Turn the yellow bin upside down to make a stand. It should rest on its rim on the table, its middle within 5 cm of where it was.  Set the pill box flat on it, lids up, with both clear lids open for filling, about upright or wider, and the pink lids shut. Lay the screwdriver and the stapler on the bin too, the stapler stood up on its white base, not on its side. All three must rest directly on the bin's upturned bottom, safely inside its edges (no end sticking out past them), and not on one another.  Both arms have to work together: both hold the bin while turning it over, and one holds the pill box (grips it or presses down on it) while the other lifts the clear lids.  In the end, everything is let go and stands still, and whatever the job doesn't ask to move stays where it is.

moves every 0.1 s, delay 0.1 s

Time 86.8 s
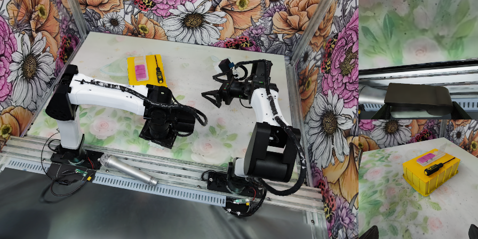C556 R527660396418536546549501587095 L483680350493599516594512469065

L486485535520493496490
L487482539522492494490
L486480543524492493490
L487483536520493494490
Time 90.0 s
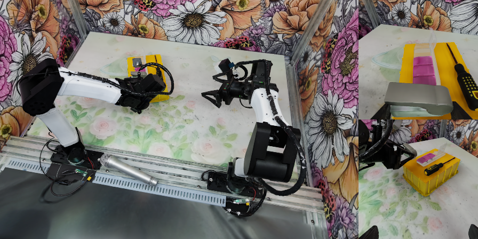C556 R527660396418536546549501587095 L460674420484534593599504515065

L503497512505499497490
L503498511504499497490
L504498511504499496490
L503498510504499496490
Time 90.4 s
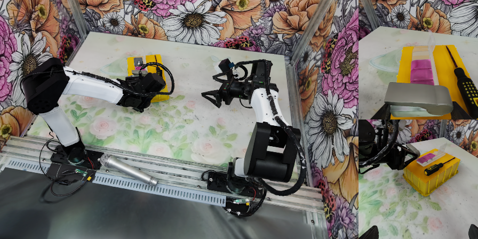C556 R527660396418536546549501587095 L461675424484532593599504516065

L502497507503499496490
L502496505503499496490
L502495503503499496490
L502495503503499497490
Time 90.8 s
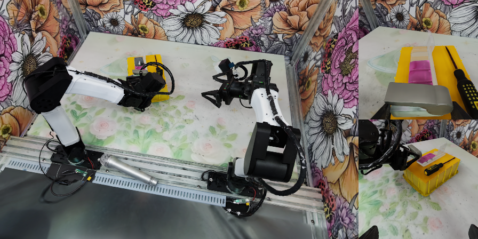C556 R527660396418536546549501587095 L461676425484532593599503516065

L501495503503499497490
L501495503503499497490
L500495503502499497490
L499497502
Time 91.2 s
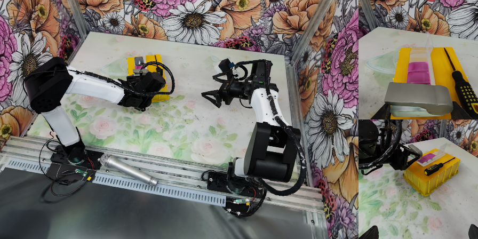C556 R527660396418536546549501587095 L462675425485531594599501516065

L499498501
hold
hold
hold
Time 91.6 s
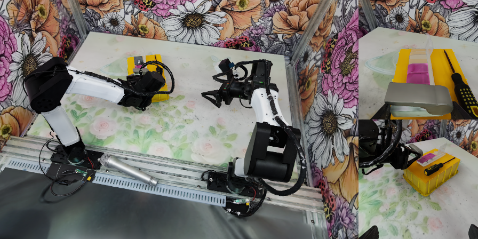C556 R527660396418536546549501587095 L461675426485531594599500516065

L499509499
L499519499
L499526498
L500528498
L501520499
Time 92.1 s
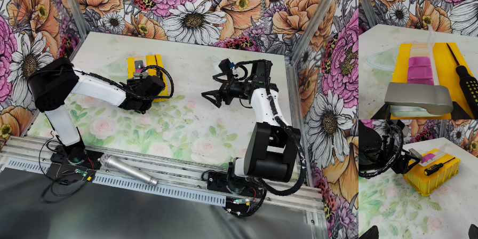C556 R527660396418536546549501587095 L461681425484531594599503516065

L502514500502499497490
L502511500503499497490
L502512500502499498490
L502511499
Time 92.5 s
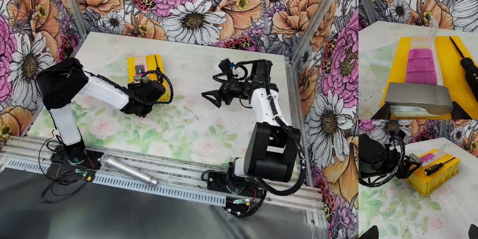C556 R527660396418536546549501587095 L460686426483530594598501517065

L501511498
L502511497497502501490
L501512497497502501490
L501511497497502501519
